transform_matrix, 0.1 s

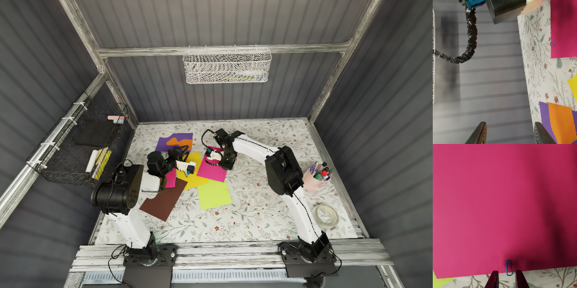R 385 -7 30, 5 13 -99, 93 -36 0, 17. L 434 188 120, 78 -60 -17, -14 10 -99, 44. Camera -79 23 821, 62 2 -79, -1 -100 -3
right matrix: 0.357 0.933 0.049 0.385 0.923 -0.360 0.134 -0.007 0.143 -0.003 -0.990 0.030; gripper: 0.017
left matrix: -0.607 -0.137 0.783 0.434 -0.794 0.097 -0.599 0.188 0.006 -0.986 -0.168 0.120; gripper: 0.044

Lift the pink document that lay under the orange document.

right matrix: 0.332 0.942 0.044 0.383 0.933 -0.335 0.134 -0.013 0.141 -0.004 -0.990 0.023
left matrix: -0.607 -0.140 0.783 0.434 -0.795 0.097 -0.599 0.188 0.008 -0.985 -0.170 0.120
